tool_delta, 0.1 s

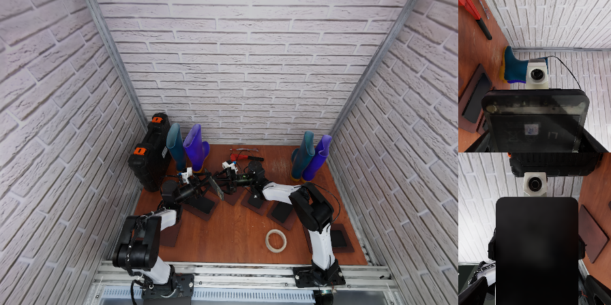R -52 728 430, -99 1 -14, 1 100 -1, 93. L -87 730 450, 82 2 57, 0 -100 2, 73. Camera 936, 1 77 64, 100 -1 0

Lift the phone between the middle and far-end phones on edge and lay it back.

R500500500500500500468 L500500500500500500487
